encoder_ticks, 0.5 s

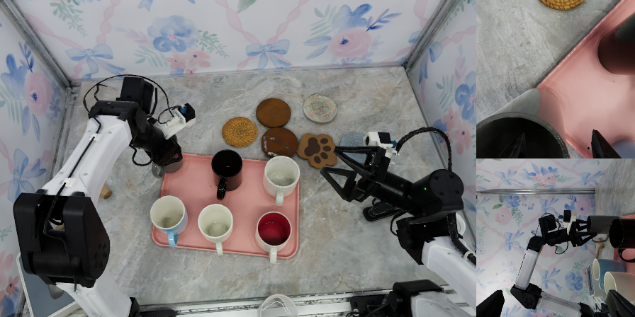R joints 2 61 19 47 -57 95, 275 -154 254, 51 86 5, 2 5 -100, 92. L joints -8 107 89 -56 14 45, 403 205 123, 21 -28 -94, -82 -58 -1, 55. Camera -1 58 834, 46 -3 -89, -7 -100 0
2070,2745,2269,2588,1396,3130,92,1952,3271,3060,1409,2211,2558,55

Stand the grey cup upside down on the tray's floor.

2070,2745,2269,2588,1396,3130,93,1952,3277,3046,1412,2206,2550,0
